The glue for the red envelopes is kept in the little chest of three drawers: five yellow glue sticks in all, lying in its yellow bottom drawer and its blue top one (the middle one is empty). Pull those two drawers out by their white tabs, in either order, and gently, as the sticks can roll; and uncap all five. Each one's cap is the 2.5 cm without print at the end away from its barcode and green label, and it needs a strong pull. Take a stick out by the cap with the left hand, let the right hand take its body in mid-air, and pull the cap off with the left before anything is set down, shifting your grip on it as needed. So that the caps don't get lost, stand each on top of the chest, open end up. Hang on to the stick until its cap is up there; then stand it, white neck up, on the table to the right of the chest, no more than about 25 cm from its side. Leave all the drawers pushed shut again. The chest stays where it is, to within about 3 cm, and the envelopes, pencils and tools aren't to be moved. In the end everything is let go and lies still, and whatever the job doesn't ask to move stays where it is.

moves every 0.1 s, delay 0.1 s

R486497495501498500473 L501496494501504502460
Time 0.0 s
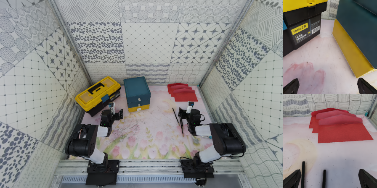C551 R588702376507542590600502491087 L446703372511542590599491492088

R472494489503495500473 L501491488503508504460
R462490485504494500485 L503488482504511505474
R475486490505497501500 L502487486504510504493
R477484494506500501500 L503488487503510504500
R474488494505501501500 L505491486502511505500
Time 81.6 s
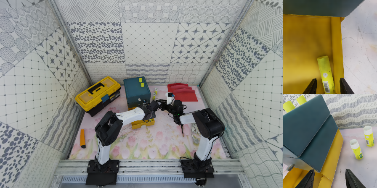C551 R532691388436521574572549548046 L512707362508589546597483515034

L497518508500501504500
L497513509
L497510511502500499500
L496513511
L495516509501499498500
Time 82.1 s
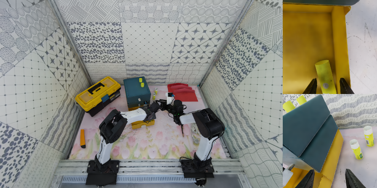C551 R532691388436521574572549548046 L513713364507589546598485514034

L496514506
L498511504
L499510505500500498500
L498510504
L495510503499499502500
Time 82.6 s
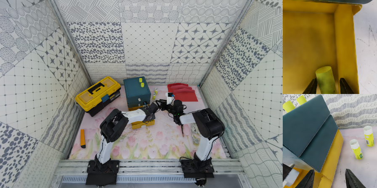C551 R532691388436521574572549548046 L513717365509588547597483515034

L493508502498498505500
L492506502497498507500
L491503502497497509500
L492500503499497507500
L492500502499497506500
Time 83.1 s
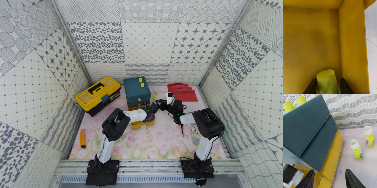C551 R532691388436521574572549548046 L512719365504589545598488516034

L492501501499497504500
L494501501499498503500
L495500502500498503500
L495500502500498503500
L496500501
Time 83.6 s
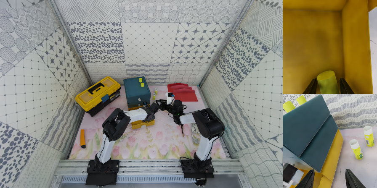C551 R532691388436521574572549548046 L511719365501590544598491517034

L497500501
hold
hold
hold
hold
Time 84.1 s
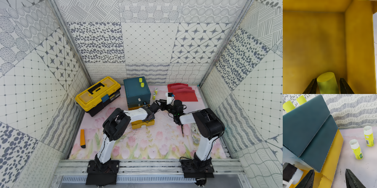C551 R532691388436521574572549548046 L510719366499590544598492518034

L501500500500500499467
L501500500500500499467
L501501500500500499477
L501500500500500499477
L501500500500500499477
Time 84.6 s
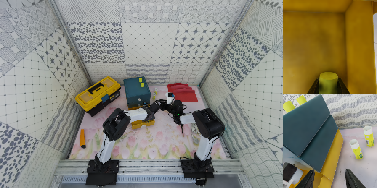C551 R532691388436521574572549548046 L510719366499590544598492518024

L501488502502500500490
L501475504505500500490
L501461506507499501490
L501447508509499500490
L502446507509499499490
L503440504509500498490
L503439501509502497490
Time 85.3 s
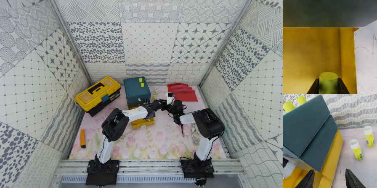C551 R532691388436521574572549548046 L510709368497587549598493519024

L502442499508502497490
L503440496509506494490
L505437495509509491490
L506440493509511490490
R500499499 L506441492508514488490
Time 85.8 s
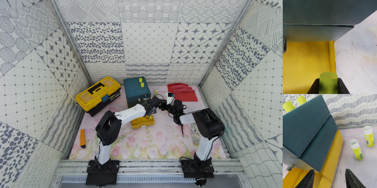C551 R532691388436521574572549548046 L512691368505582557598484513024

R500498499500499501500 L506445491507517487490
R500497499 L506456493506515488490
R499482491499493507500 L507451495507517486490
R498467483498488512500 L505446498508519483490
R497452475498483516500 L503439498509521480490
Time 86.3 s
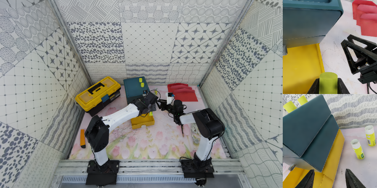C551 R532689387433519571568553550046 L513676365525577558596472496024

R496445470497480517500 L504433498511522478490
R492446464495477517500 L506433496512524478490
R490450461493475516500 L508436494512525478490
R488452459492474514500 L507440493511525478490
R487451458492473513500 L507440492511526477490
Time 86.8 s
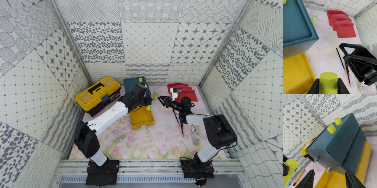C551 R531665377415501553541565564046 L511659367553564555584452475024

R485448459492473512500 L507438490512526476490
R483445461492473511500 L507435488514526475490
R481447464492472509500 L508432486515526474490
R478451465491472508500 L507431485516526474490
R474460468490472506500 L506432483516526474490
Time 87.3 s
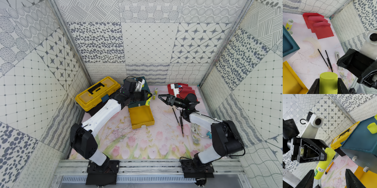C551 R525645364403491525510574566046 L510647368578546543563435456024

R471467471490472505500 L504433481517526474490
R480481481492480502500 L504443482515521480490
R489494492493488500500 L504455484513515485490
R497502497495494499500 L503467485510510490490
R498502500497497499500 L501472488509507493490
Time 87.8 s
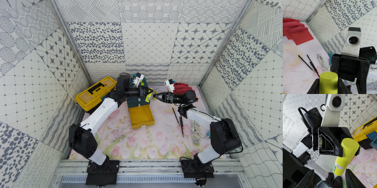C551 R518636357401487502491579561046 L511637367591528531541429442024

R498502502 L500476490508506494490
R498502503 L499477491508505495490
R498501504 L499479492507504496490
R499501503 L498483494506502497490
R500501502 L498487496505501498490
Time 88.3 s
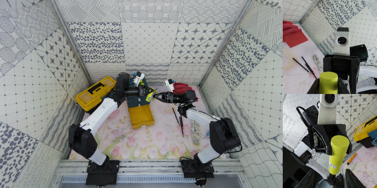C551 R518636357401488501491579561046 L512633365593522528535430438024

R500502501 L498492498503500499490
hold
L500502502
L500503502
L500503502
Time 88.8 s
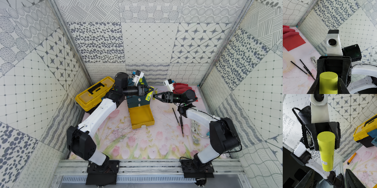C551 R518637357401488501491580560046 L511630364594520528534432435024

L500503502
L500503502
L500503502
L500503502
L500503502
L500503501
R487497498 L500502501
R474494496501501501500 L500502501
R470492497 L500502501
R473493501501503501500
R486496507500504501500
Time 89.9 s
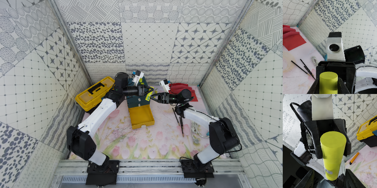C551 R509635354401488497489579560046 L511631364594521528534432436024

R494499508500504500500
R499500507500504500500
R500498505500503501500
R500497504501503501500
R500497504
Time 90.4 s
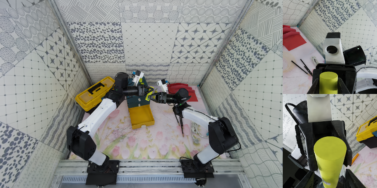C551 R508636355401488500490580559046 L511631364594521528535432436024

R500497503501502501460
R500497502501501501460
R500498501500501500475
R500498501500501500477
R500498501500501500477
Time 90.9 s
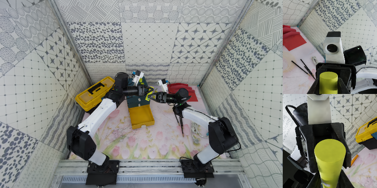C551 R508635356401488501491580560024 L511631364594521529535432436024

R500499501500501500477
R501499501 L501501500500500500523
R501499501 L501501500500500500523
L501501500500500500520
R500498497
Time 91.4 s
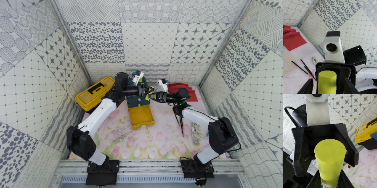C551 R508635357401488503492580559024 L511631364594521529535432435046

R500498497
R500498496
R501498497 L490499497
R501498497 L479497494
R499493506501500501490 L474496489499505501500
R497489515 L474495482498510502500
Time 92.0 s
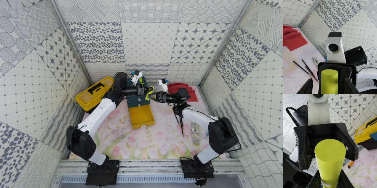C551 R508635357401488503492580560024 L507631366593521530536432437046

R497490515500501501490 L485493479498512501500
R497494518 L491493478498513501500
R498500519496502499490 L495496479497513502500
R497502522495503499490 L495498482497513502500
R498503523495504499490 L496502483496513502500
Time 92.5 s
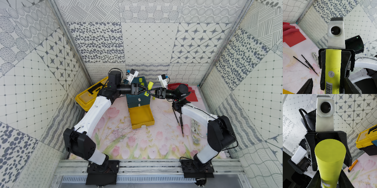C551 R507628361401486503491577563023 L502628362595523520531432433046

R498506520495503499490 L496505486495511501500
R498508517495503498490 L496505488496509501500
R499509514495502498490 L496502487496510501500
R499510511495502499490 L494499486496512501500
R500510510496502499490 L493498485496513501500
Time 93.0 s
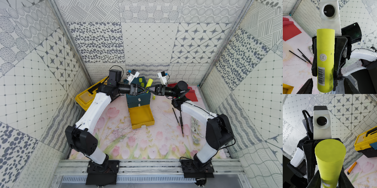C551 R506627364401486504492578562023 L501628360596526510526431432046

R500511509496502499490 L493501483495513501500
R500510509517505498490 L495503483489509500500
R500510509537508497490 L496503485483504500500
R500509508554511496490 L497501487479501499500
R500507507563512496490 L498498489477499499500
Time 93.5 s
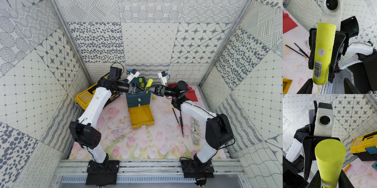C551 R506628365401487505496560580023 L499629359595530502524427436046

R500507507568513496490 L500496489476499498500
R500507507570514496490 L501495489475498498500
R500506506571514495490 L501496491475498498500
R500505505572514495490 L501496492475497498500
R500505505572514495490 L501496492475497498500
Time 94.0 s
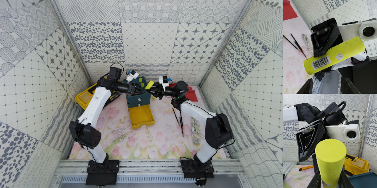C551 R506629365401485507510479597023 L499629358595531501528414457046

R500505505571513495490 L501496492475497498500
R500506504571513495490 L501496492475498498500
R500505504571513495490 L501496492476498498500
R500506504571513495490 L501496492475498498500
R500506505571513495490 L501496493475497498500
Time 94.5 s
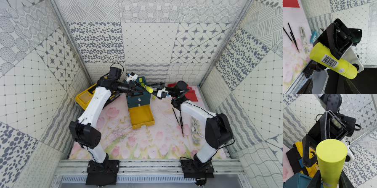C551 R506629366402483507519412543024 L499629358595531499530406482046

R500506505550510496490 L501496493481499498500
R500506505530506498490 L501496493486500498500
R500506505514504499490 L501496493491501498500
R500506505506502499490 L501496493493502498500
R500506505 L501496493495502498500
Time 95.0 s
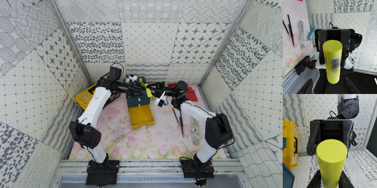C551 R506629366402482507518402499024 L499629358595531499531405495046

R500506505 L501496493496502498500
R500505504 L501497494496502498500
R500504503 L500498496497502498500
R500501501 L500499497
hold
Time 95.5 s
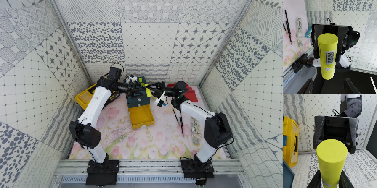C551 R506630367402482507517402498024 L499628356596529496529404499046

hold
hold
hold
L511506497502498500500
L522510492503497500500
L526510493504497501500
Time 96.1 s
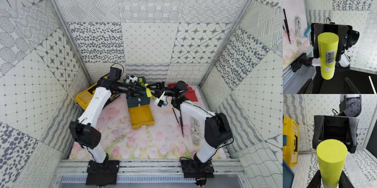C551 R506630367402482507518402499024 L502632355596528494529404502046

L524498497507497500500
L514493503507496500500
L505496505506495500500
L499497504505495501500
L498497503505496501500
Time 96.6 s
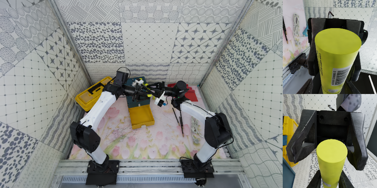C551 R506630367402483508517402500024 L508632354596528494528404500046

L497495502505496501500
L497495501504496500500
L497495500504497500460
L498496499503498500460
L499499500501499500475
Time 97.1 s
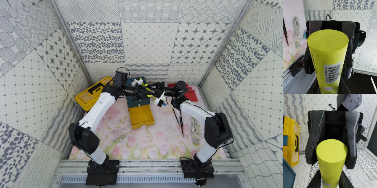C551 R506630367402482507517402499024 L508631354596528498528404497024

L500501501500500501477
L500501501500500501477
L500501501500500501477
R500503511 L500500490
R500506522 L500499479
R500508532 L500499470
R503510541498503501490 L501497459
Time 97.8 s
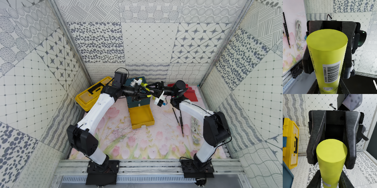C551 R504631367401483500517402497024 L507632354595531505531405496024

R508511549495507501490 L504494450497506498490
R511512555493511501490 L506492443495510497490
R514514561490515501490 L507491438492514496490
R517515562487518501490 L509491438490518495490
R519518566485521502490 L510491433489521495490
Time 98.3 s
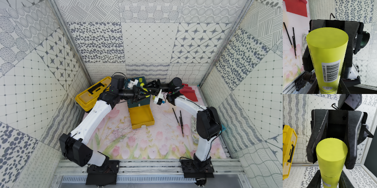C551 R500629370402482489519402491024 L507632349593533515534406493024

R520520560487518501490 L504490444490517495490
R506513533493508500490 L498494471494508497490
R495505515497502500490 L500503482494505499490
R495503510 L502507486494504500490
R495506511 L502505485495503500490
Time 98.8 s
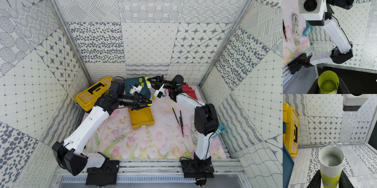C551 R507633386402482508518402497024 L508629336595530502530405494024

R496510512 L502501485496503499490
R496510510 L501500488497503499490
R497509507 L501501493497502499490
R497507505 L502503496497502500490
R497506504 L502503497497502500490
